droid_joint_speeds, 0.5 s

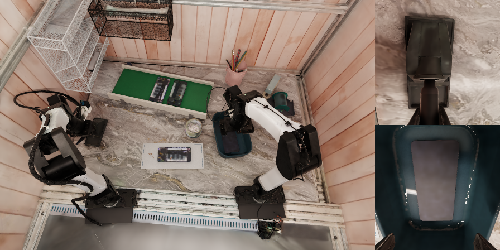R joints 21 89 64 -65 1 17, 247 -213 98, -1 0 -100, 6 -100 0, 86. L joints 28 91 59 -49 9 35, 278 426 74, 19 -7 -98, -12 -99 4, 18. Camera -151 0 942, 46 -2 -89, -3 -100 0

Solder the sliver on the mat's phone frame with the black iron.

[0.00, 0.00, 0.00, 0.00, 0.00, 0.00, 0.07, 0.00, 0.00, 0.00, -0.01, 0.00, 0.00, 0.49]
